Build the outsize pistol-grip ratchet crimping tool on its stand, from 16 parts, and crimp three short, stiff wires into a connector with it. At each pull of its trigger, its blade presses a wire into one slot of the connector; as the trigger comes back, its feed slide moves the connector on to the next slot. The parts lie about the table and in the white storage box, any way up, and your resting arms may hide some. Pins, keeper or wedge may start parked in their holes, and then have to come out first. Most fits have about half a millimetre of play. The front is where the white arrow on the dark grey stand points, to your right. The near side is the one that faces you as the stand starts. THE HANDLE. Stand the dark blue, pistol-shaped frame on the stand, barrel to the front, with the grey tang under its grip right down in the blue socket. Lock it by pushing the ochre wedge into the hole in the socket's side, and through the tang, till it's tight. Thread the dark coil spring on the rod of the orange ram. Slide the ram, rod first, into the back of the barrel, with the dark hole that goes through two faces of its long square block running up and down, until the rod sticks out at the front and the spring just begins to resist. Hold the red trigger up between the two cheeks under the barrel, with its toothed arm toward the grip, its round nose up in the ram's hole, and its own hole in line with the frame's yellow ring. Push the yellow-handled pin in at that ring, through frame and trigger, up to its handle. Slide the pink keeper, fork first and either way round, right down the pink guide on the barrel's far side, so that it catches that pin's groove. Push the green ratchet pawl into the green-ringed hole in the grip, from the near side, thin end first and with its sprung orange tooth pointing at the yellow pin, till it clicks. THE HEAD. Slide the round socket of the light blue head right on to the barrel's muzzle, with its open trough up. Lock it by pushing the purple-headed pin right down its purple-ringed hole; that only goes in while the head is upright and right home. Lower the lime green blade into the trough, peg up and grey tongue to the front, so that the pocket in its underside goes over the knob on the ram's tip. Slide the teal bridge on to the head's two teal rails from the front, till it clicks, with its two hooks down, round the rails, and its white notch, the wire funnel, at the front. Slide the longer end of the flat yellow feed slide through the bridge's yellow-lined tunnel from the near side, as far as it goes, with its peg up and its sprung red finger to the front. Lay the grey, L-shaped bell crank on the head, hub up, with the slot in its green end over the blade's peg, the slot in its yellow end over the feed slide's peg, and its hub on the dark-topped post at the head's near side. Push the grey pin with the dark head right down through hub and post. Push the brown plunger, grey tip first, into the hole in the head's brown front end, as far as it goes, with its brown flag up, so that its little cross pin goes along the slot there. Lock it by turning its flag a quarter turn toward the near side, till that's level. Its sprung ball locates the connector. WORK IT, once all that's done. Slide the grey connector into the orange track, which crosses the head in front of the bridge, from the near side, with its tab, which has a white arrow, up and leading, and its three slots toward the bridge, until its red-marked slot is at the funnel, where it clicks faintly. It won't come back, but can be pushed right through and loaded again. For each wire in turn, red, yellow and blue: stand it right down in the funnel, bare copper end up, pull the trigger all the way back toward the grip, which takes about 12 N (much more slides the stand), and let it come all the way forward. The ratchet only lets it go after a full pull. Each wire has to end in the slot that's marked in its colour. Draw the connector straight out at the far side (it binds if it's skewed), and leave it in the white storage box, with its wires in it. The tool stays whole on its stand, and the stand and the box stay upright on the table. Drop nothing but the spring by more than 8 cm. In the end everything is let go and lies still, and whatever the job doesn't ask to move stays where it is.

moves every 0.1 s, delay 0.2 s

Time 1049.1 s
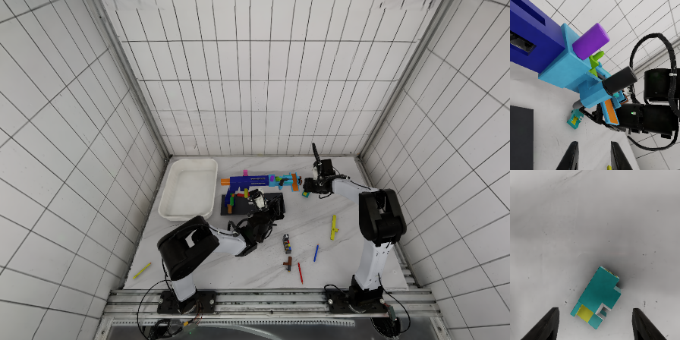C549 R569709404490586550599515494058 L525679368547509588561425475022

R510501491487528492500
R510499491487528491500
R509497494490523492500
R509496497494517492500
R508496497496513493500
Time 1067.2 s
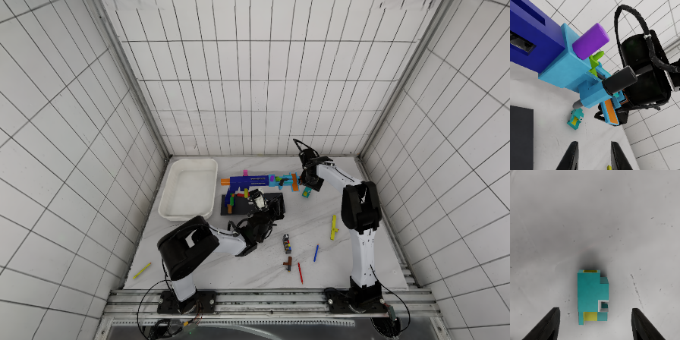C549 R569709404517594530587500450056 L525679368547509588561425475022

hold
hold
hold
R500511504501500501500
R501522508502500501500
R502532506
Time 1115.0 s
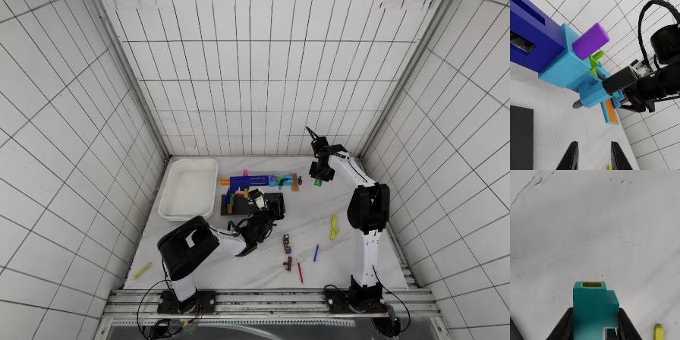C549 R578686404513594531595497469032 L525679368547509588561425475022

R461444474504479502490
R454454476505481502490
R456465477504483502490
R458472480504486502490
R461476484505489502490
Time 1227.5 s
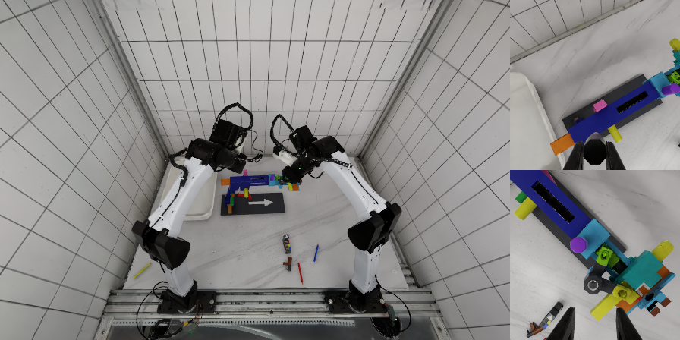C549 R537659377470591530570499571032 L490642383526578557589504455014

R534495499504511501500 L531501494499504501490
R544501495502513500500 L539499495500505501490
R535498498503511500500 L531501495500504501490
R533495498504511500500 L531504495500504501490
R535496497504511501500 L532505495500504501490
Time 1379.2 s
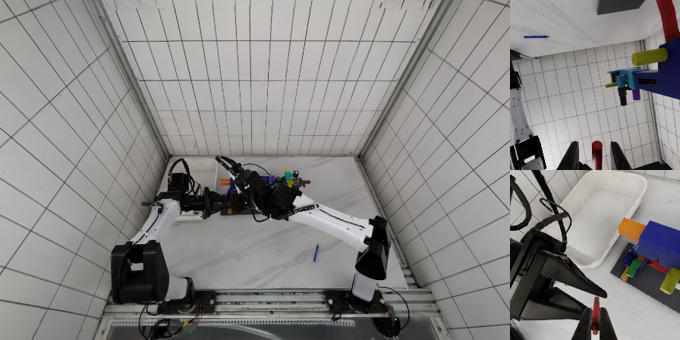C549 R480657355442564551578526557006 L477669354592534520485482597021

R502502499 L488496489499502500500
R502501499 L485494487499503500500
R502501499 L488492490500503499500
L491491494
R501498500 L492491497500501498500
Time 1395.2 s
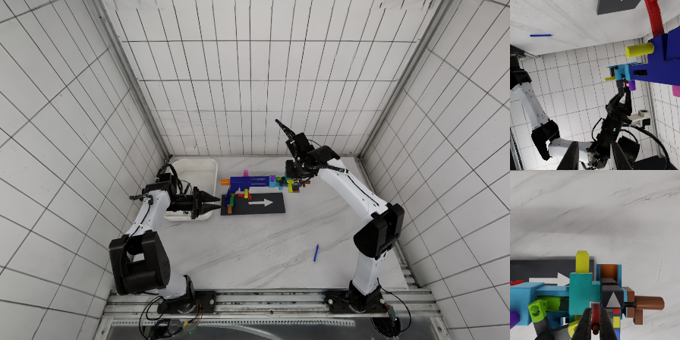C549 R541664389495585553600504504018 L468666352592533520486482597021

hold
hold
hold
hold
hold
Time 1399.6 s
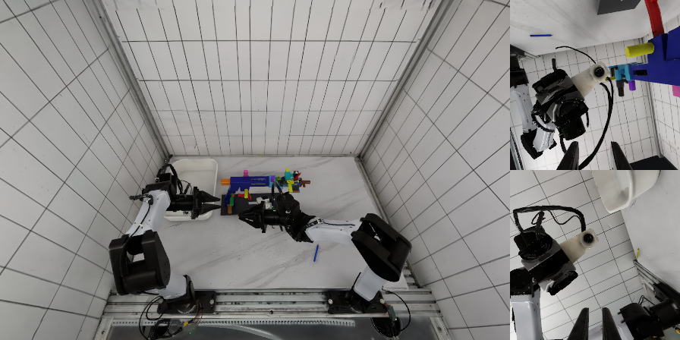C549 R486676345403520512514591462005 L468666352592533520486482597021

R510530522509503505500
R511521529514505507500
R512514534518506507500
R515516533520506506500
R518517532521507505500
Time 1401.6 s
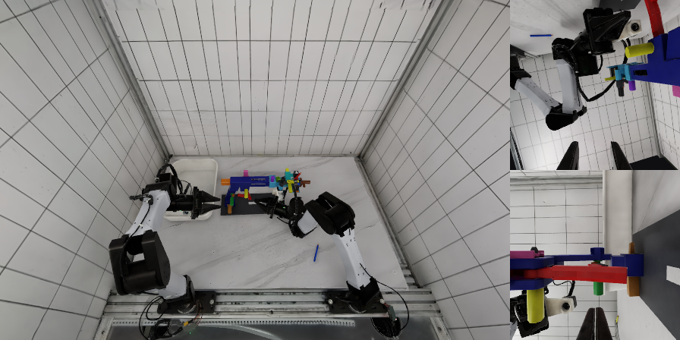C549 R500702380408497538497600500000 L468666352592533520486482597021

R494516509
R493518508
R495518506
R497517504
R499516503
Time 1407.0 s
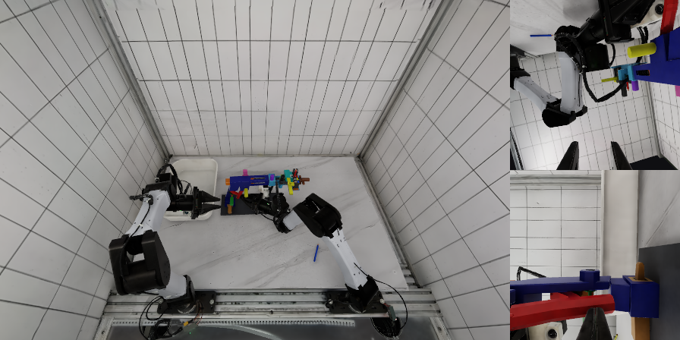C549 R484704385408497540498600501000 L468666352592533520486482597021

R477483487504494503500
R485487489503495502500
R493490492503495502500
R500494494502496501500
R507498496501497500500
R515499497
R521499497
R523497498
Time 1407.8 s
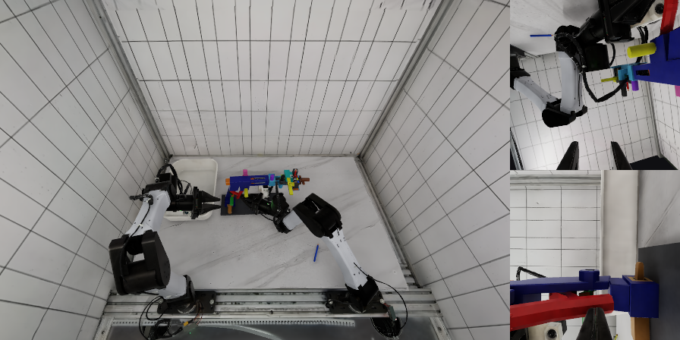C549 R485705385408499540498600500000 L468666352592533520486482597021

R522494498502498501500
R516493497
R515494497
R514495497
R514496498
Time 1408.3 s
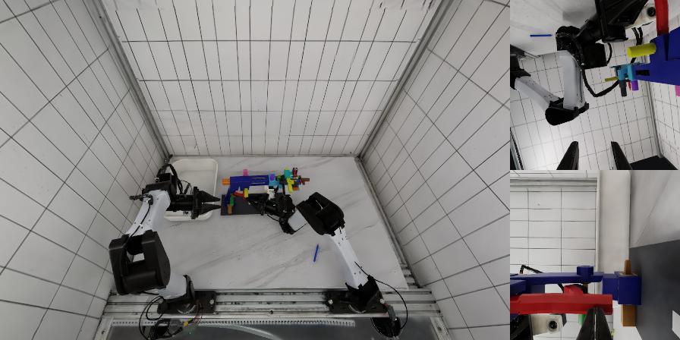C549 R491706385408497539498600501000 L468666352592533520486482597021

R511496498
R510497497
R510497495498499499500
R512498494
R514498495
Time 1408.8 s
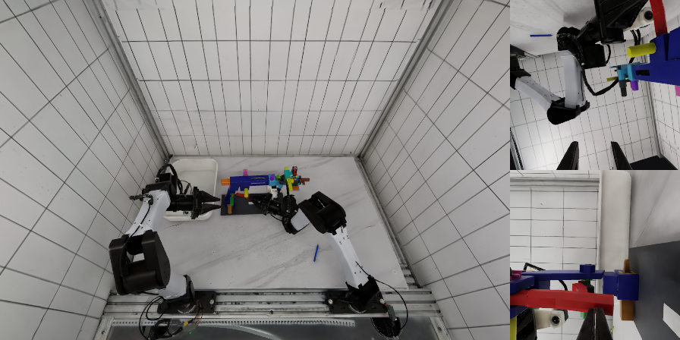C549 R495706385408497539497600502000 L468666352592533520486482597021

R512498497
R510497499
R508498499
R508498500
R508498500
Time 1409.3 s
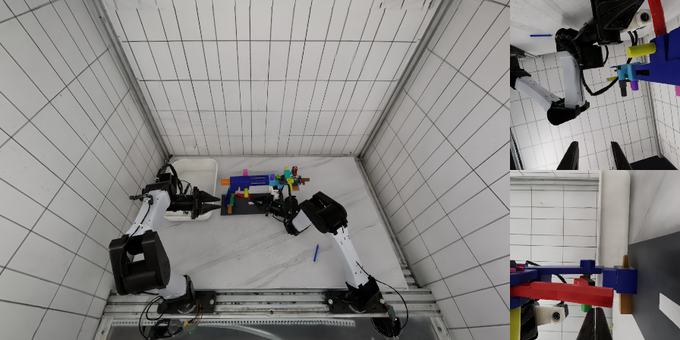C549 R496706384408497538498600502000 L468666352592533520486482597021

R508498500
R506497500
R503497500
R500497500
R499497500
R499496500
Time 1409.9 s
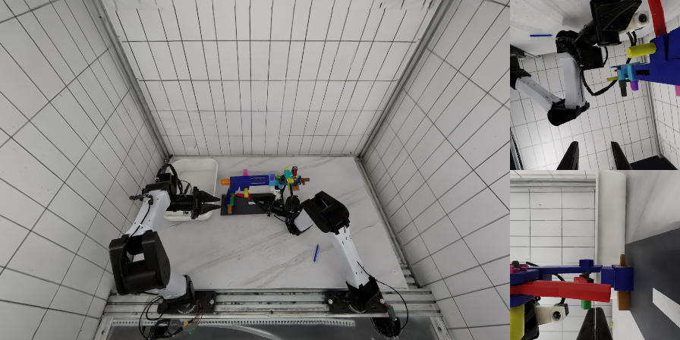C549 R498707384408499538499600500000 L468666352592533520486482597021

R499496500
R499496500
R499496499
R499496500
R499497500
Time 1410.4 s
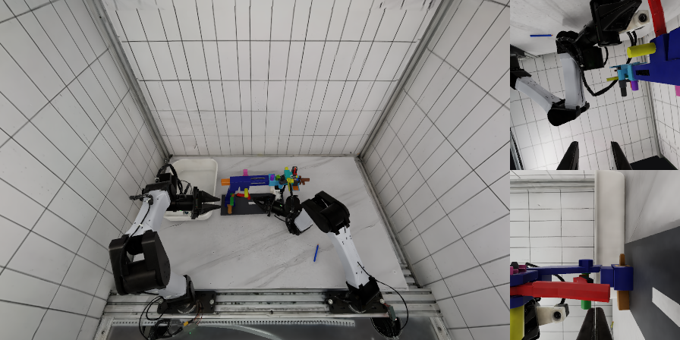C549 R498707383408499538499600499000 L468666352592534520486482597021

R499497500
R508495487 L489508493495497507500
R516493475 L479517487490495514500
R514493478 L481515487491496513500
R507493489 L477517483491495516500
R501493499503500502500 L472517481490495519500
R501495500 L476513484493495516500
R501496500 L473515481491495518500
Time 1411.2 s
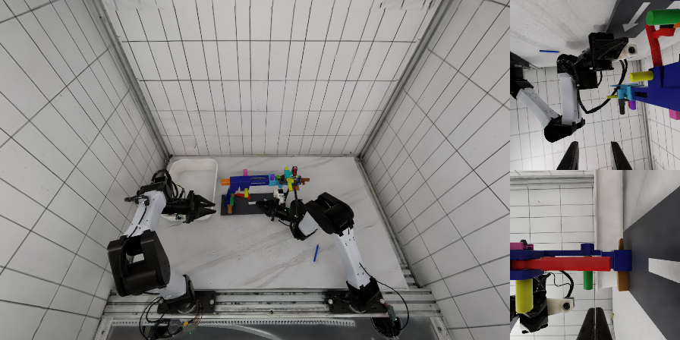C549 R502706378408500538499600498000 L460672349585549521481491598021

R501497500 L470517479490494520500
R500497500 L475513482492495516500
L472515480490495518500
L470518478488494519500
L475515482490494516500
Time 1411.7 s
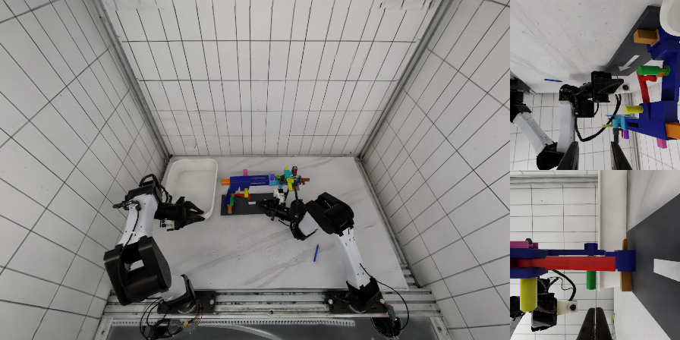C549 R502705377408499538498600499000 L451678344572566521474497597021

L473515480489493517500
L470517477487492518500
L464521474485490520505
L461523472484490522505
L461524471484490523500
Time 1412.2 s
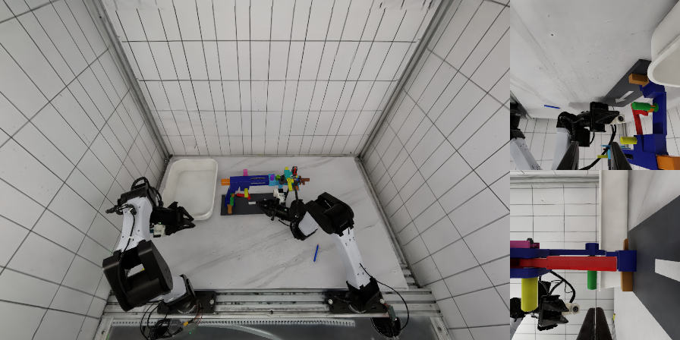C549 R502705377408499538498600500000 L439683338555582518466502594023

L460523472484490523500
L458522473484489524500
L456522475485489525500
L455521475486489526500
L454520475486489526500
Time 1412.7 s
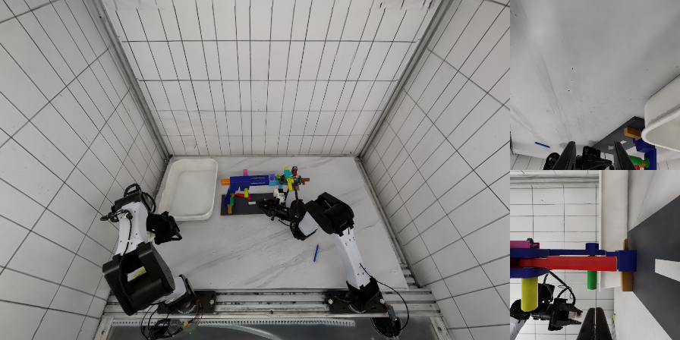C549 R502705377408499538498600500000 L426692330532595507454509588026

L453519476486489527506
L453519477486489527506
L453519476486489527500
L452518476486488526500
L452518476486488526500
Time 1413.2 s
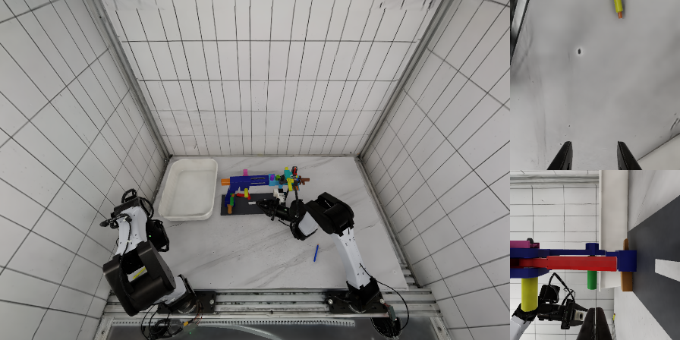C549 R502705377408499538498600500000 L412699322505600493441509580031

L452518477486489526500
L464512483489492521500
L466510484490493520500
L468508485491493519500
L470509484491493517500
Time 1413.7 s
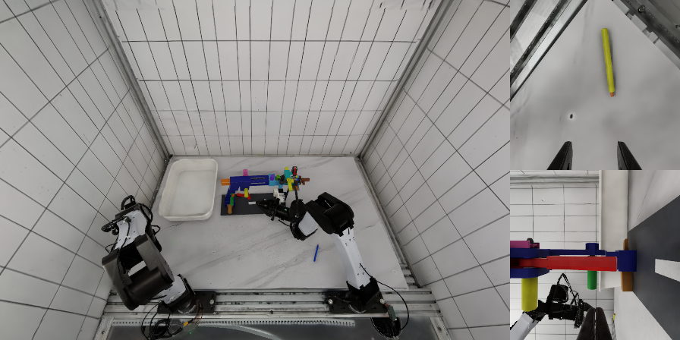C549 R502705377408499538498600500000 L400706315484596479431504573031

L475506486492494514500
L479505487493495512500
L483505487493496510500
L486506487492496509500
L487506487492496508500
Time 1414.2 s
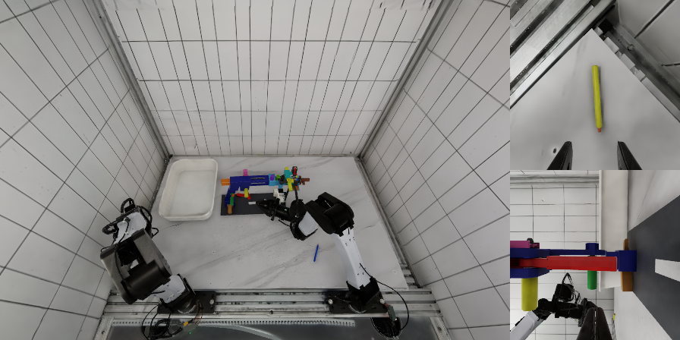C549 R502705377408499538498600500000 L393710312473592471426500568031

L488505487493496507500
L488505487493497507500
L489504487493497507500
L491503489494498506500
L493501490495498505500
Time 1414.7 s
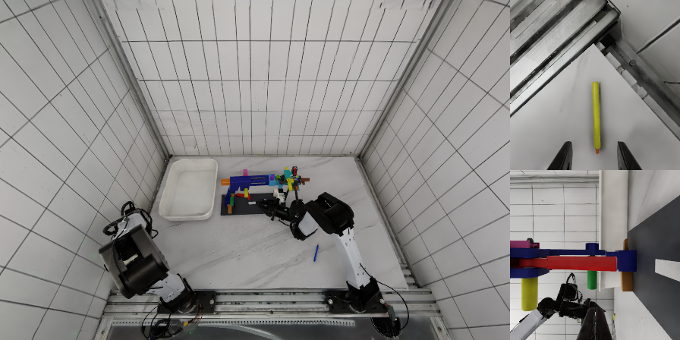C549 R502705377408499538498600500000 L390712310471589466424500566031

L494500491496499505500
L494499492496499504500
L495499492496499504500
L495499492496499504500
L496499494496499503500
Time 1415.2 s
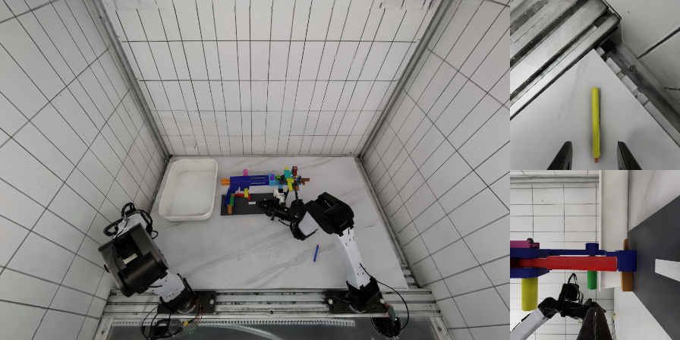C549 R502705377408499538498600500000 L389712309469588464424500565031

L498500495497499502500
L499500497
hold
hold
hold
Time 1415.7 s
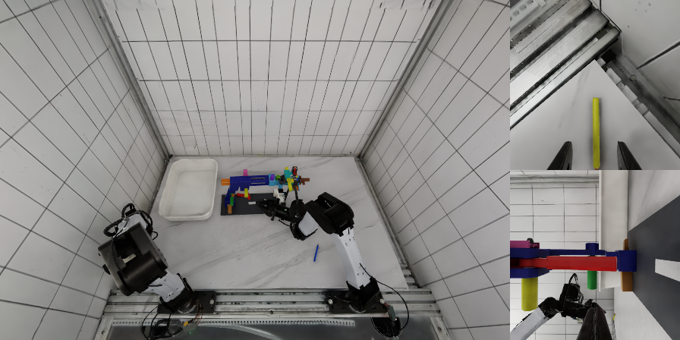C549 R502705377408499538498600500000 L388712307467586461423499564031

hold
L499509502501500500500
L497515504502500501500
L495519505
L493517507503500502500
L493510508503500503500
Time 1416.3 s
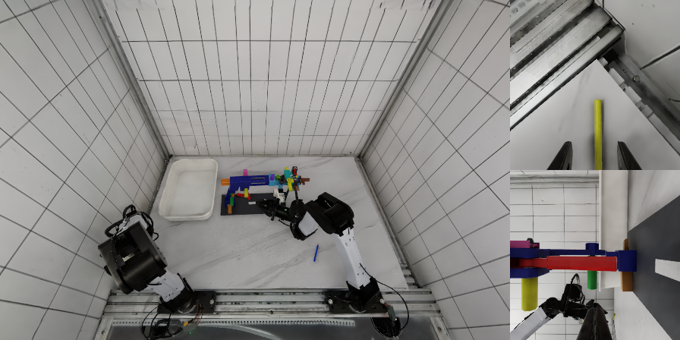C549 R502705377408499538498600500000 L389716307468586461423500564031

L495508505502500502500
L497507502
L499509500
L499509499500501500500
L499509499499501499500
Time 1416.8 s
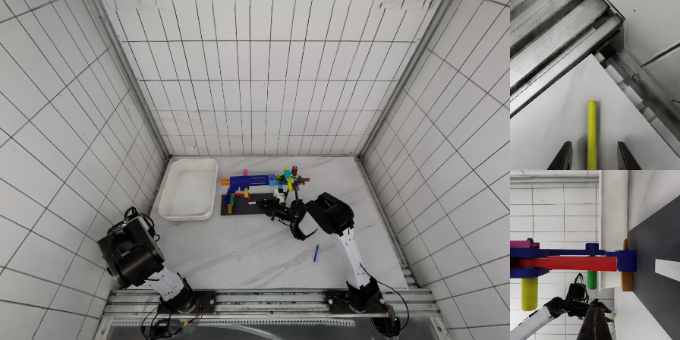C549 R502705377408499538498600500000 L388720307467586461423499563031

L498508499
L498505500
L498502501
L499502501
L499502502
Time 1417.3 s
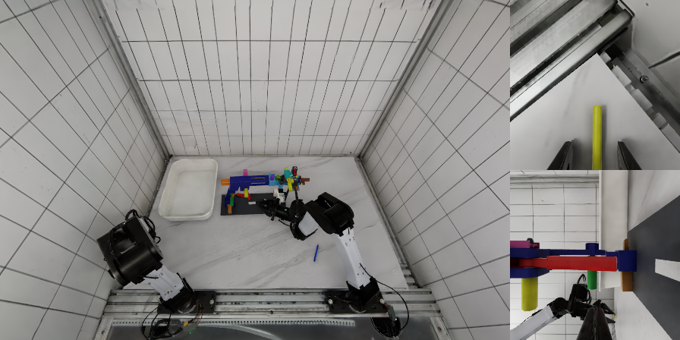C549 R502705377408499538498600500000 L388722306467586460422499563031

L499502501
L500502501
L500502502
L500502501
L500502501
L500502501
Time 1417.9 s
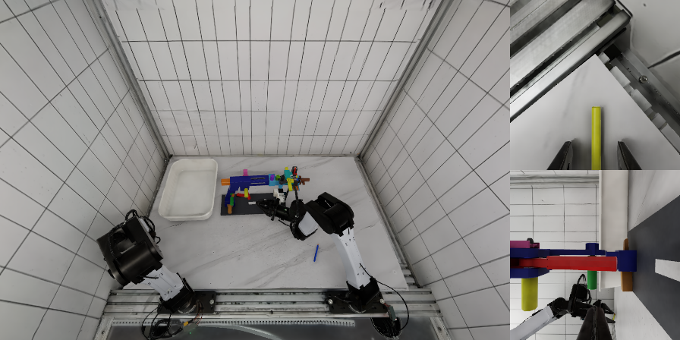C549 R502705377408499538498600500000 L388722306467586460423500564031

L500502501
L500502501
L500502501
L501502501501499500469
L501502500500499500469
L501502502501499499489
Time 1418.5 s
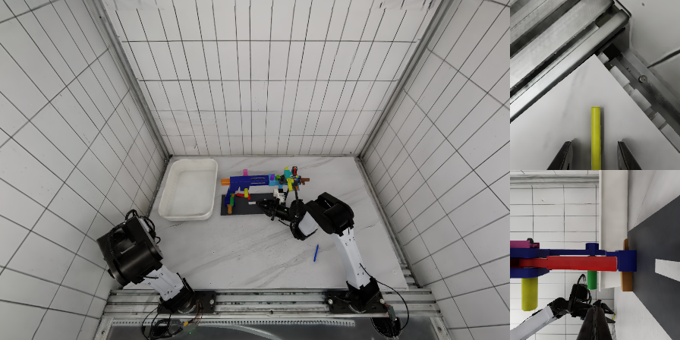C549 R502705377408499538498600500000 L388722306467585460423500564012

L501502502
L501502502501500499495
L501502502501500499495
L501487502
L501472502
L501472502
L500474502
L502482500
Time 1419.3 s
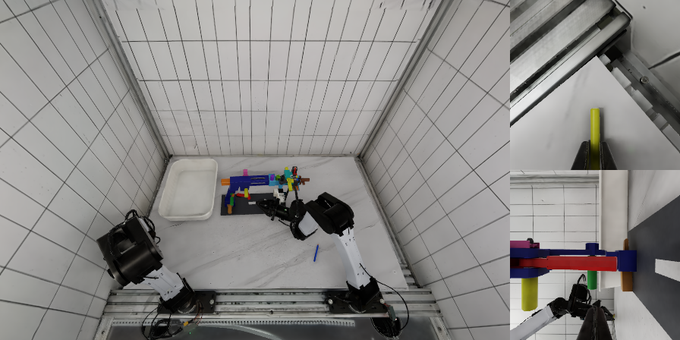C549 R502705377408499538498600500000 L387719307467586461423500564006

L502487499
L501488500
L500488501
L500489501
L500492501
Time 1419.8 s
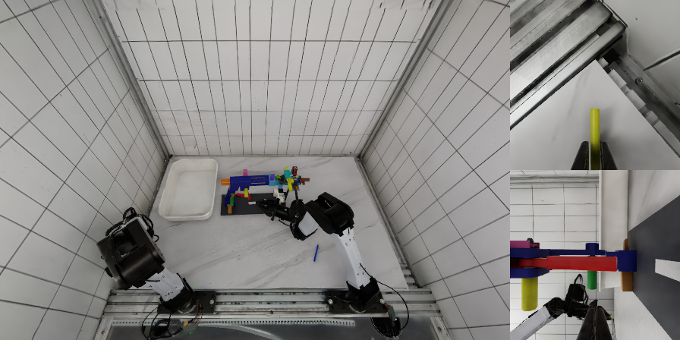C549 R502705377408499538498600500000 L388717306467586460423501564006

L501496500
hold
hold
hold
hold
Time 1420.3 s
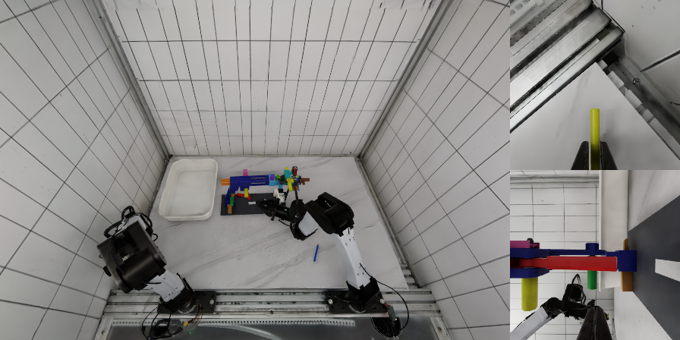C549 R502705377408499538498600500000 L388715306468586460423501564006

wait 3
R494501487502497495500 L513495506502504497495
R489502475503493491500 L527491510503508492495
R486503467504491487500 L537487512504510489495
R482497458506488486507 L542486513504512487495
R482496455508487486507 L543485513504512487495
R485498453508487486505 L544485514504513487495
